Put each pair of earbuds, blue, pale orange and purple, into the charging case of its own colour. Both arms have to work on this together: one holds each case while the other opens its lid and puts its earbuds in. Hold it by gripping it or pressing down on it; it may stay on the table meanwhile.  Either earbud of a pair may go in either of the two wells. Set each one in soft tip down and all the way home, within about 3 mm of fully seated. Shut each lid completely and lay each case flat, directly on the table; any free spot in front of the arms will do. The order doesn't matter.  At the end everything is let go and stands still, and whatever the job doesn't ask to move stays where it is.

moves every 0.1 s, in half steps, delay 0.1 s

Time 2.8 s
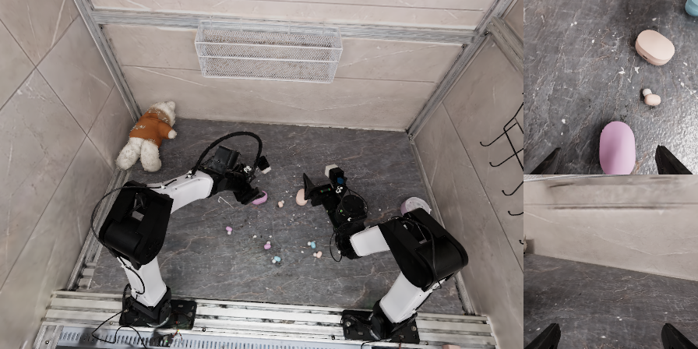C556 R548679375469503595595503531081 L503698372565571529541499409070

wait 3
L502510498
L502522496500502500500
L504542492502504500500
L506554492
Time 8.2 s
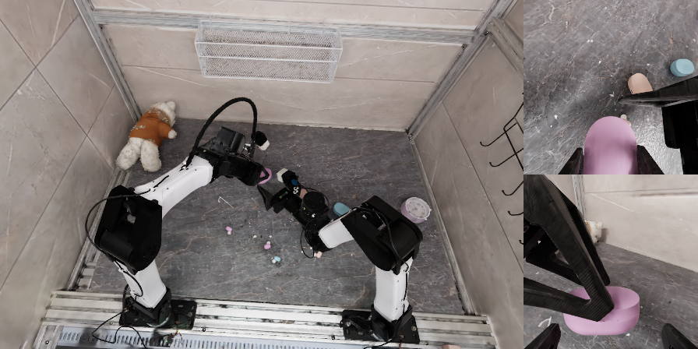C556 R510686371435505576576503565081 L506681374565571529565470430040

hold
hold
L500504500
L500504498
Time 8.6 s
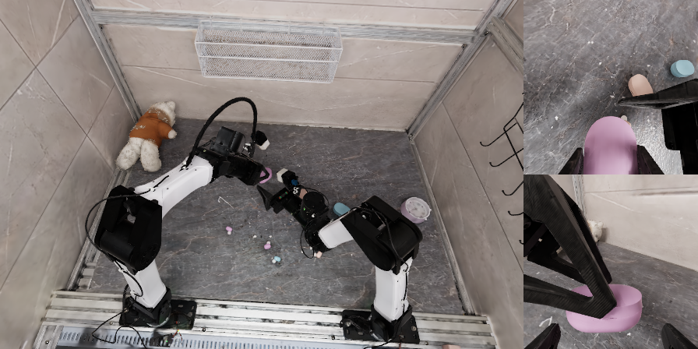C556 R510686371435505575576504565081 L506681374565570530565470430040

L500506498
L500506498
L500506498
L500506498
L500506498
L498506498
L498506498
L498506498
L500504498
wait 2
R490500503500498500500
R478498507502496500500
R475498513
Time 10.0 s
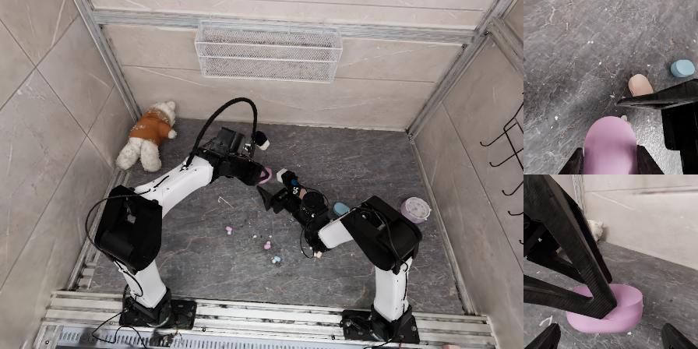C556 R510686371434506575575504566081 L506681374565570530565470430040

R477496515
R489498511
R496498506
hold
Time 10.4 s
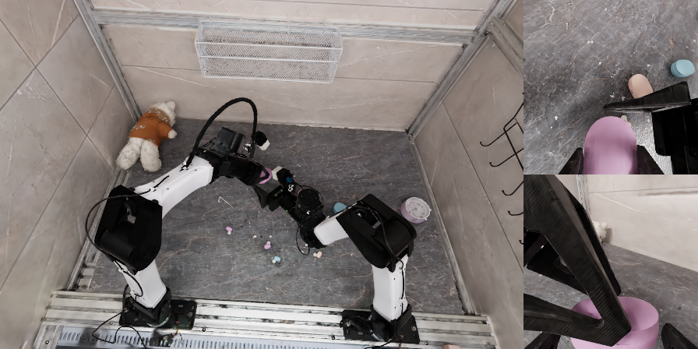C556 R506686373433505574574504567081 L506681374565570530565470430040

hold
hold
R500496504
R500496502
hold
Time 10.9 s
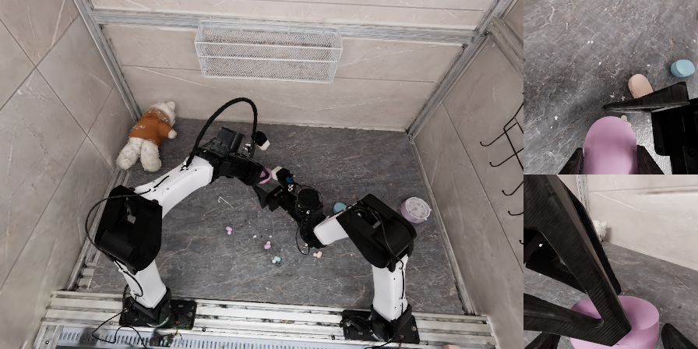C556 R506686373433506574574504567081 L506681374565570530565470430040

hold
hold
R500498502500500500469
R500498502500500500469
R500500502500500500484
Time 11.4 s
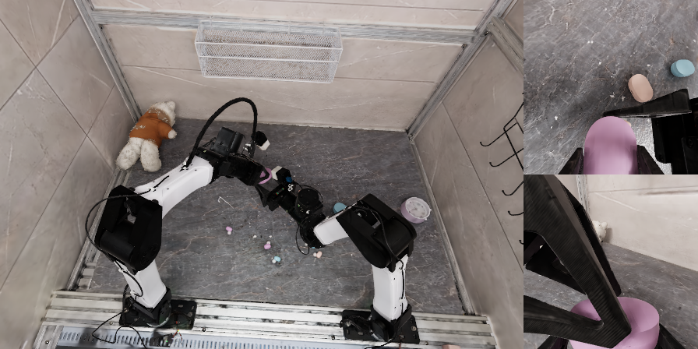C556 R506686373433506574574504567063 L506681374565570530565470430040

R500498500500500500491
R500498500500500500491
R500498500500500500491
L498500502492500492500
L498500502483500487500
L498498504468498472500
L500494504454498459500
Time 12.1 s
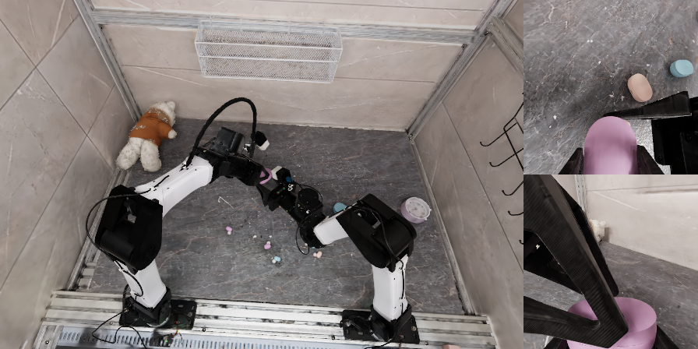C556 R506687373433507574575504566059 L506682374566570528564467431040

R500492500 L498488506445498451500
R500488500 L498484506441498447500
R500486500 L496482506441498447500
R498486500 L496482506441496447500
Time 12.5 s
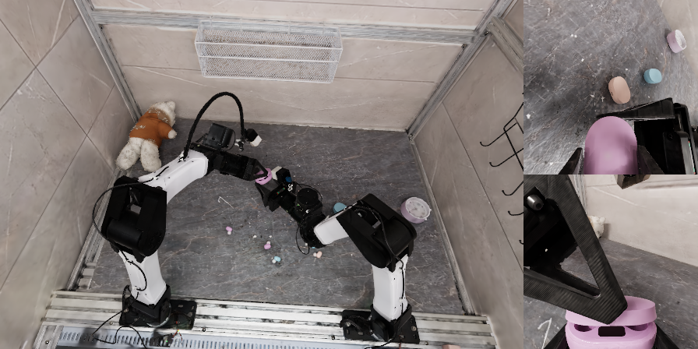C556 R507688374434508574575504566059 L506682375580559513555438444040

R498488500 L496484504450498457500
R498488500 L498484504460498464500
R498488500 L500486502473500477500
R498490500 L502488500481500485500
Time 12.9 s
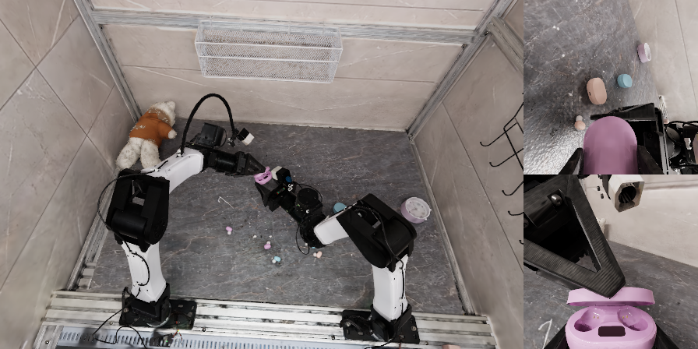C556 R506688374434508574575504566059 L505681376589545505543419459040

R500494500 L500492502487500491500
L500496502490500495500
L500498502492500496500
L500500502492500496500
